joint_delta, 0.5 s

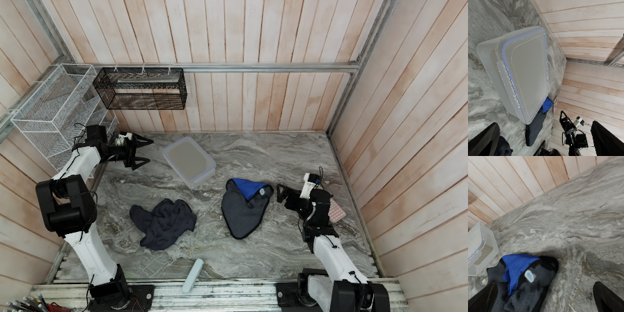R joints -5 58 19 15 -19 26, 324 -279 128, 88 24 -41, 0 -86 -51, 95. L joints 14 115 94 -39 61 -34, 482 273 180, 43 -79 -43, 23 -37 90, 96. Camera -122 -64 890, 63 -1 -78, -1 -100 0

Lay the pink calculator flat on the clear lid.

R282579628251252122501 L500500500503500497501
